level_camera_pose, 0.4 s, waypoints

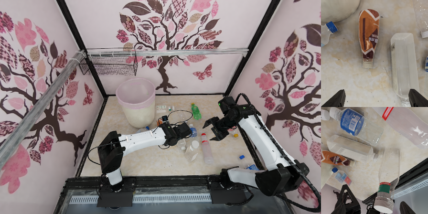R 255 632 358, -40 91 10, 43 28 -86, 65. L 37 711 393, -5 81 59, 97 -10 22, 78. Camera 868, -1 75 66, 100 1 0
R564658340460591510543528414065 L509678348495581559597490522078

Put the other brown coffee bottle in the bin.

R564658340460591510543528414066 L508687349490580559598499518078
